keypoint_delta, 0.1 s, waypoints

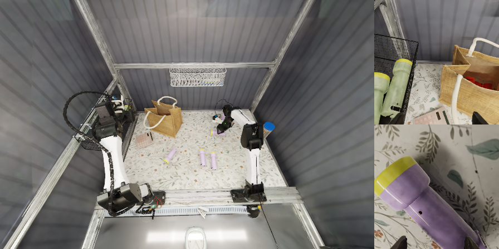R 263 823 596, -23 97 -1, 73 18 67, 49. L -342 488 498, -5 42 91, 100 1 5, 60. Camera 875, -1 77 63, 100 1 0

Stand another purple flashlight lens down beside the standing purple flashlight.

R501477494483494524500502477 L500503502499502500499502498
